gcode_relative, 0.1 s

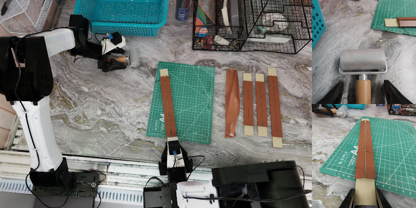R 125 -30 12, 91 9 -41, 11 -99 3, 29. L 456 162 18, 11 -78 -62, -99 -14 0, 64. Camera -1 -3 721, 36 4 -93, 2 -100 -4

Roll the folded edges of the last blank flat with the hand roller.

T1 G91 G1 X0.8 Y-0.9 Z1.8 A-0.2 B-1.0 C0.1 S0.0
T2 G91 G1 X0.4 Y0.0 Z-0.1 A0.0 B0.0 C0.0 S63.5
